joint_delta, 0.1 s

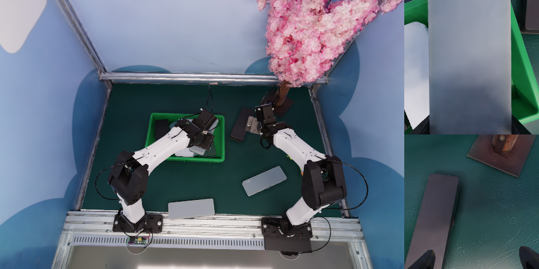R joints 20 98 68 -25 19 25, 425 -223 114, 59 -14 -79, -23 -97 -1, 91. L joints -39 104 84 -49 -7 -18, 336 52 126, 35 -13 -93, -35 -94 0, 68. Camera -88 38 989, 46 1 -89, 3 -100 0

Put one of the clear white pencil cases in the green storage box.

R532581591478547563501 L550439459504487488459
